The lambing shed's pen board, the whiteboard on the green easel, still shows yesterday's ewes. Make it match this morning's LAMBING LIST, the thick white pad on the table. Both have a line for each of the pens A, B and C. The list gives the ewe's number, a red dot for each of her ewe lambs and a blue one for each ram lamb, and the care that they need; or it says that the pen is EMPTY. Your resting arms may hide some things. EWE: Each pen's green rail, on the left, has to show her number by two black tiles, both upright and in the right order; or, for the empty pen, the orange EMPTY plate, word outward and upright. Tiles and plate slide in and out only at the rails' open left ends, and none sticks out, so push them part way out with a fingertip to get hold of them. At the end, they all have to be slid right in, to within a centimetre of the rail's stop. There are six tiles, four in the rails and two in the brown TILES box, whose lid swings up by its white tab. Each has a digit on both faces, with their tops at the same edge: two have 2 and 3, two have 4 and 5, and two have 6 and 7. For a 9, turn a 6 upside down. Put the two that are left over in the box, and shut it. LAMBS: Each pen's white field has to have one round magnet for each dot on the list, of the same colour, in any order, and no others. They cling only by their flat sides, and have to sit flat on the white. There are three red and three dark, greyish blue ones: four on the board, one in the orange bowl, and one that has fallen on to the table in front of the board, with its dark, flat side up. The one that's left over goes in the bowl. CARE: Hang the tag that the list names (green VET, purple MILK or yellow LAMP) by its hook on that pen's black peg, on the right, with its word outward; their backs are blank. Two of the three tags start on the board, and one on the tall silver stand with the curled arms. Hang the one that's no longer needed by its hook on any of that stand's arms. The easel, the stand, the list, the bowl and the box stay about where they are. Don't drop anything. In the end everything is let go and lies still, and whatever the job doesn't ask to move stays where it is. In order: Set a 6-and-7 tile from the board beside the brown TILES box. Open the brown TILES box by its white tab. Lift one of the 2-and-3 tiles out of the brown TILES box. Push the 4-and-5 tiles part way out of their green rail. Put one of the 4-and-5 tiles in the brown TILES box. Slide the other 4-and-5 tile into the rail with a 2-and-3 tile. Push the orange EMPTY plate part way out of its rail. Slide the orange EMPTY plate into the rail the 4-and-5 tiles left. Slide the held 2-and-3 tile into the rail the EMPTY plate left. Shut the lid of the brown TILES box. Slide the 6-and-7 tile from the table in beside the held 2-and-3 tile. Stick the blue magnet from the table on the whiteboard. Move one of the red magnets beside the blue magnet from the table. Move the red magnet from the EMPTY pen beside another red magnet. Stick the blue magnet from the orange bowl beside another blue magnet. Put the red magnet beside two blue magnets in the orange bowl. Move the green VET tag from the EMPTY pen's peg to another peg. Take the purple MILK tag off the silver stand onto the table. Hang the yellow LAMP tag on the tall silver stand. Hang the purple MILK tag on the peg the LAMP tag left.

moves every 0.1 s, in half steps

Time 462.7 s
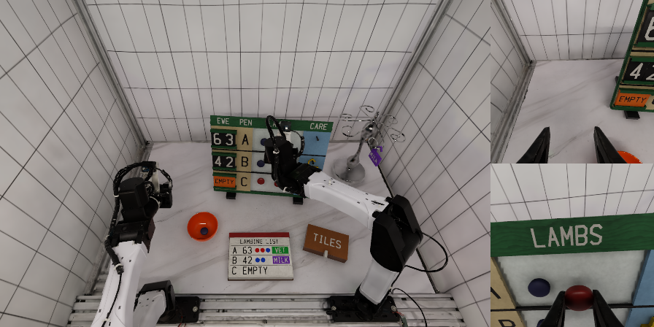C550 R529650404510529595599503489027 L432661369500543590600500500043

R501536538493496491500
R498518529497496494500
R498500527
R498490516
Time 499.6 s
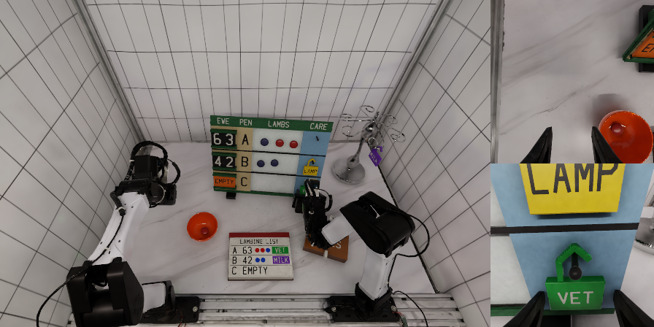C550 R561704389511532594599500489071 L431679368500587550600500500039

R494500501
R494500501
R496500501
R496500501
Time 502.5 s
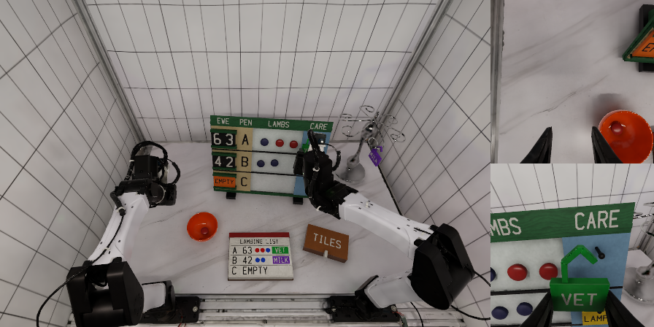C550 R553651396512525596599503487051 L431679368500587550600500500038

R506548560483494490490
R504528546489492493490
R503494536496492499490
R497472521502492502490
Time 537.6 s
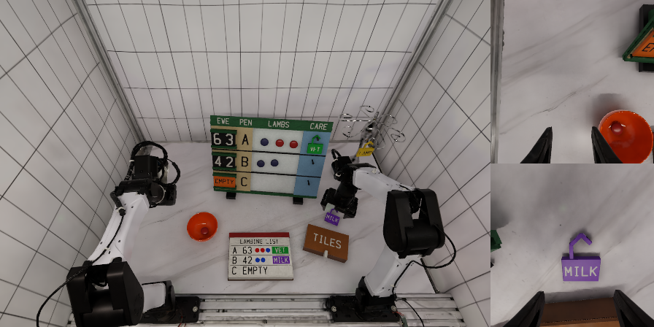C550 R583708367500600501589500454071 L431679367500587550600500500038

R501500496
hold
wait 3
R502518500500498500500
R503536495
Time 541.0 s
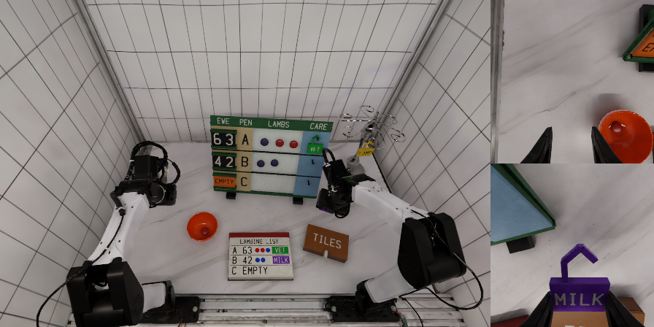C550 R574700367503596527595506469051 L431679367500587550600500500038

R443424556586488482490
R443412568595488483490
R439400573599490482490
R437390573602492480490
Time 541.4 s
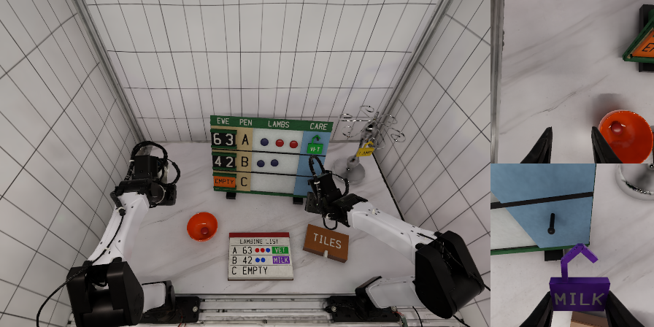C550 R562693371505577564599505486051 L431679367500587550600500500038

R438384579600496480490
R442378581600500482490
R464398592581506489490
R481426596564508493490
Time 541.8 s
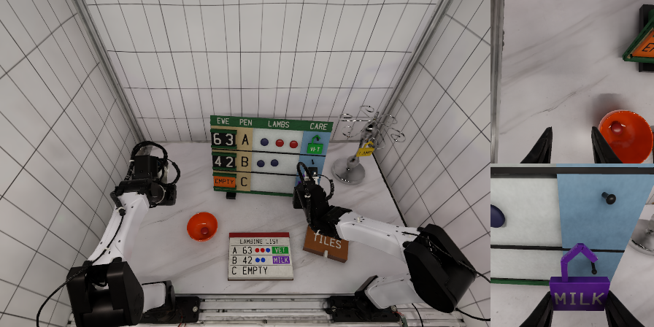C550 R553685380506550587600498495051 L431679367500587550600500500038

R496448591544508500490
R506456588533508504490
R506442574527506508490
R498428561524504511490
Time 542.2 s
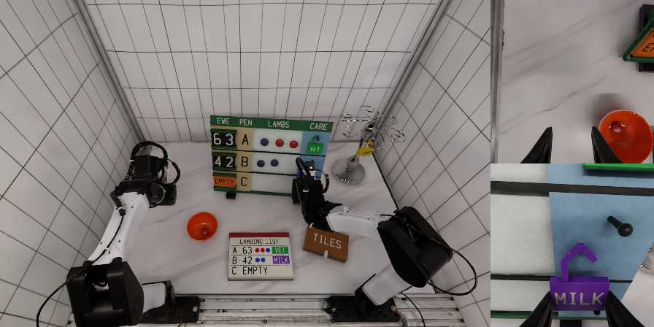C550 R555685392511540591599493491051 L431679367500587550600500500038

R493434539522500511490
R492448527517500510490
R492464517513500508490
R492466515513500508490
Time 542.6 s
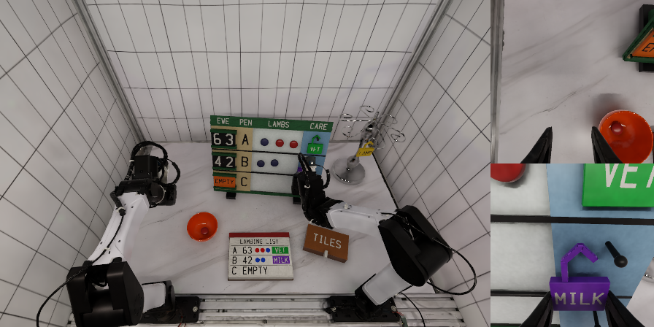C550 R554682394510537592599495491051 L431679367500587550600500500038

R494466515513500508490
R494466515513500508490
R494470513511500507490
R495476511509500505490
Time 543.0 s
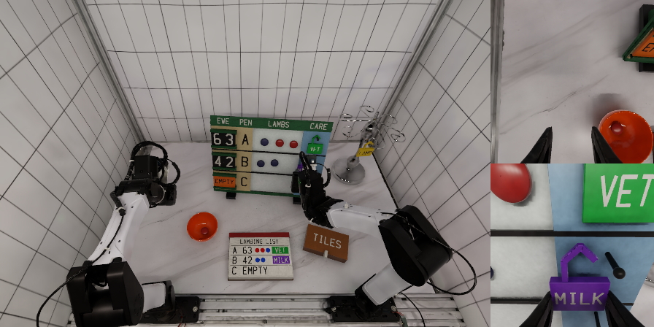C550 R554679396509533594600498491051 L431679367500587550600500500038

R497488506
hold
hold
R502504498
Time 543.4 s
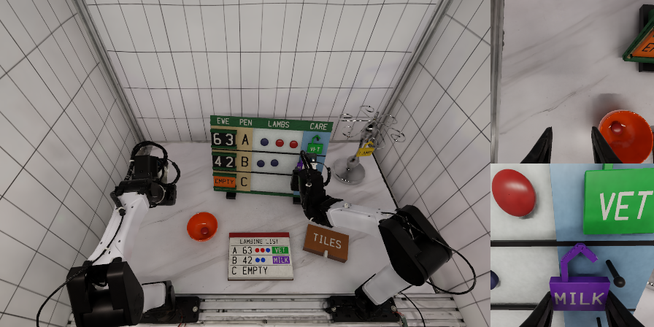C550 R553677396509532594600499491051 L431679367500587550600500500038

hold
hold
hold
R502504498
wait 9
R516502498
R530502496498502498490
R540502495
R540496495502502500490
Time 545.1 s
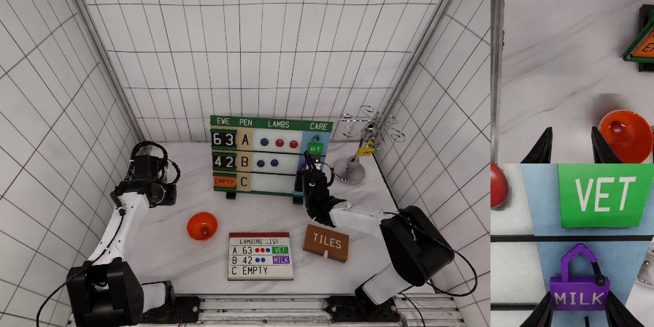C550 R557679397511534594599498489051 L431679367500587550600500500038

R524502497
R512512500
R500506502
R497498505
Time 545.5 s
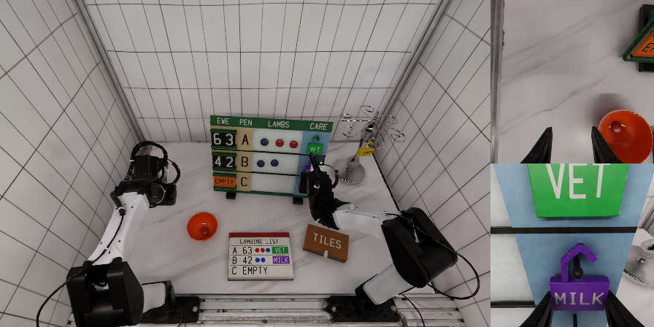C550 R561681396511533594599497489051 L431679367500587550600500500038

R497498505
R496500503
R496502503
hold
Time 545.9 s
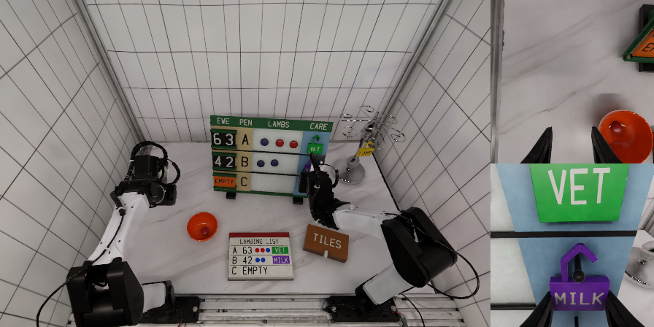C550 R561680396511532594599498489051 L431679367500587550600500500038

hold
hold
hold
hold
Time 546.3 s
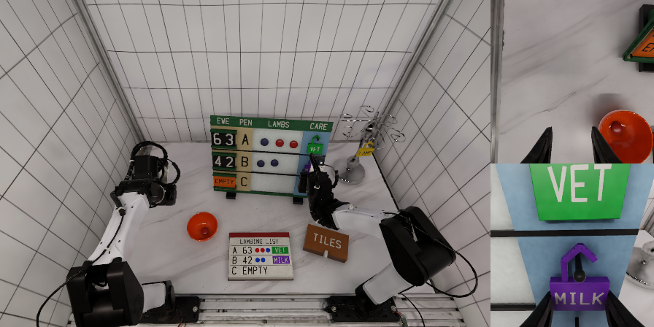C550 R561681396511532594599498489051 L431679367500587550600500500038

hold
hold
hold
R500500500500500498520
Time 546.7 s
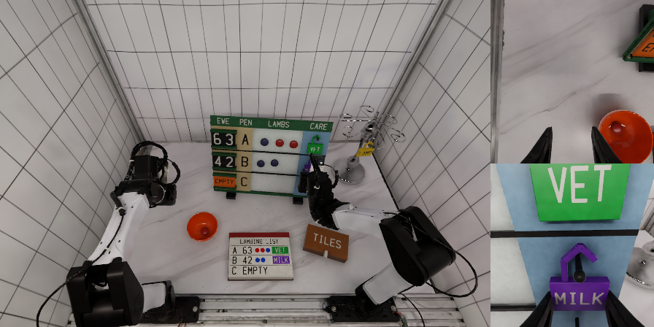C550 R561680396511532594599498489053 L431679367500587550600500500038

R500500498500500498520
R500500498498500500514
hold
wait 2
R499492476
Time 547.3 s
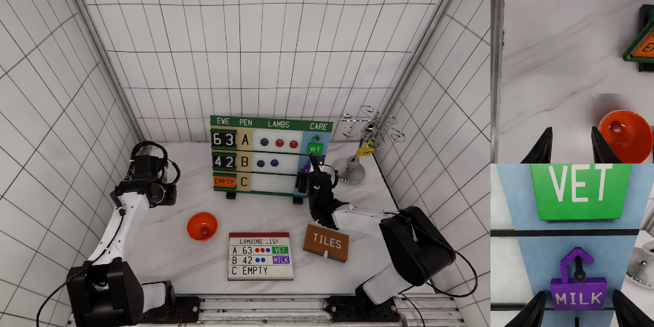C550 R561681396511532594599498489069 L431679367500587550600500500038

R496484454
R524478426496498501500
R552472410494496503500
R594482408490492501500
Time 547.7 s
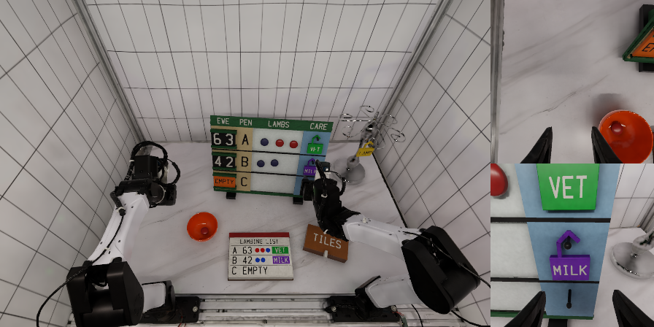C550 R565677385508533594600498492069 L431679367500587550600500500038

R621498415484486502500
R615516426480484499500
R589528431477478497500
R545534447479476497500
